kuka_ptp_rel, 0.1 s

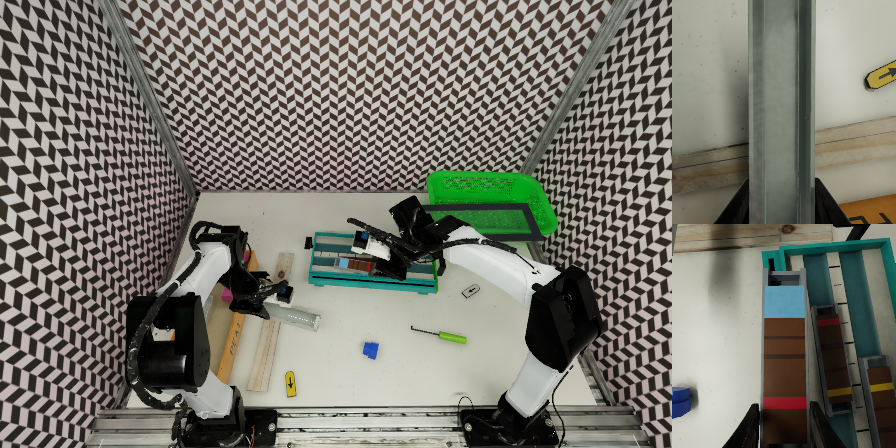R joints 32 101 81 -42 -22 -42, 330 -23 152, 16 54 -83, 98 -20 6, 30. L joints 1 90 62 -67 24 106, 243 241 103, -10 -40 -91, -96 26 -1, 36. Camera -129 80 883, 63 -1 -77, -1 -100 1

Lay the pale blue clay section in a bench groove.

R: PTP_REL {A1 -0.43, A2 1.92, A3 2.42, A4 -0.55, A5 -0.15, A6 -0.80}
R: GRIP(17.3)
L: GRIP(24.9)
